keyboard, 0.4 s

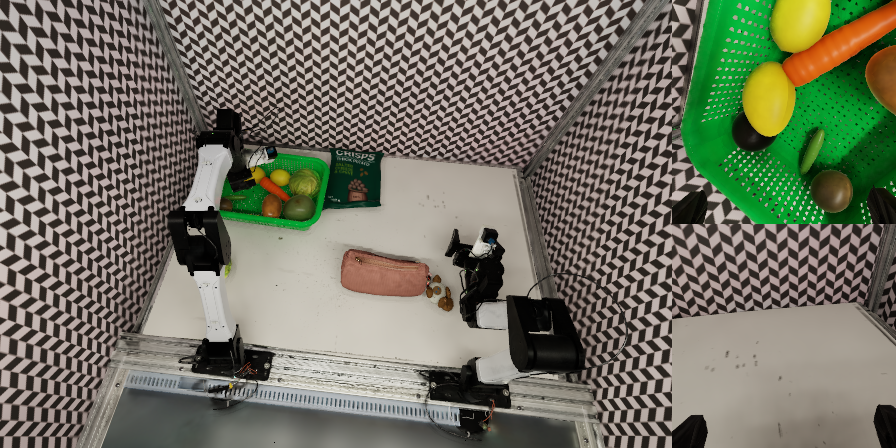R 402 861 471, 19 17 97, 98 2 -19, 93. L -261 819 662, -4 91 41, 34 40 -85, 93. Camera 978, 2 86 51, 100 -2 0

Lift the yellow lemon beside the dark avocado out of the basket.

L> d3 f18 w9 i1 e1 j1
